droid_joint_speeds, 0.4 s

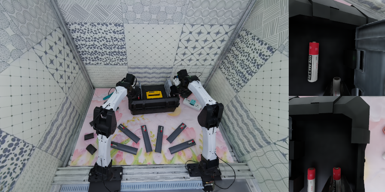R joints 10 127 128 -65 -5 7, 517 -190 174, 39 18 -91, 11 -98 -14, 9. L joints -18 121 114 -51 13 -32, 500 104 175, 41 -39 -83, 9 -88 46, 9. Camera -112 91 877, 65 -4 -76, -4 -100 2

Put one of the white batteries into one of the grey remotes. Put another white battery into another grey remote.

[-0.14, -0.16, 0.32, -0.65, -0.16, -0.54, 0.96, 0.07, -0.33, 0.06, -0.49, -0.16, -0.09, 0.94]
